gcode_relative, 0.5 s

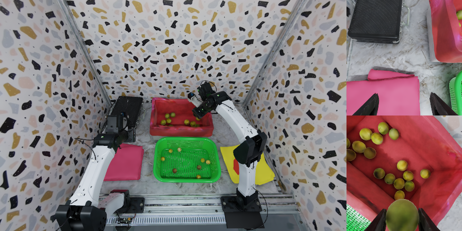R 446 -96 238, 42 20 -88, 64 -75 14, 40. L 305 299 225, 63 0 -78, 0 -100 0, 69. Camera -121 69 891, 64 -2 -77, -1 -100 2

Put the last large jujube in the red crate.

T1 G91 G1 X22.4 Y10.3 Z-53.2 A4.8 B3.1 C-11.3 S35.9
T2 G91 G1 X0.0 Y0.0 Z0.0 A0.0 B0.0 C0.0 S70.5
